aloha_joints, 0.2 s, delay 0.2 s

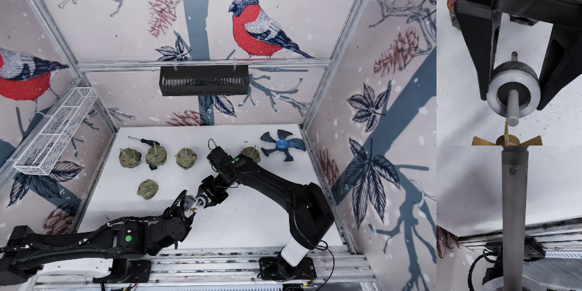R joints 41 94 74 -51 -37 88, 204 7 163, -22 63 -75, -70 -64 -33, 44. L joints -79 58 41 -29 -37 -20, 151 49 190, 71 -43 -57, -61 -77 -18, 32. Camera -121 -56 880, 64 0 -77, -2 -100 -1
[-1.379, 1.007, 0.716, -0.503, -0.648, -0.347, 0.34, 0.715, 1.647, 1.295, -0.888, -0.649, 1.544, 0.47]

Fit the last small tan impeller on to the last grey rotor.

[-1.334, 1.032, 0.690, -0.408, -0.597, -0.300, 0.23, 0.715, 1.648, 1.295, -0.888, -0.649, 1.544, 0.00]
